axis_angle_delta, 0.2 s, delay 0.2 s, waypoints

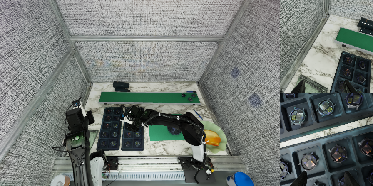R 227 129 78, 11 47 -88, 96 -27 -3, 52. L 220 393 267, 78 32 -54, 38 -93 0, 52. Camera -131 69 885, 64 -1 -77, -1 -100 1

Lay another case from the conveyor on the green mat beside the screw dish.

right position: 8.0 -11.9 2.2; rotation: 0.01 -0.10 -0.99 12.5; gripper: 5.2
left position: 0.0 0.0 0.0; rotation: -0.59 0.21 -0.78 0.5; gripper: 5.2
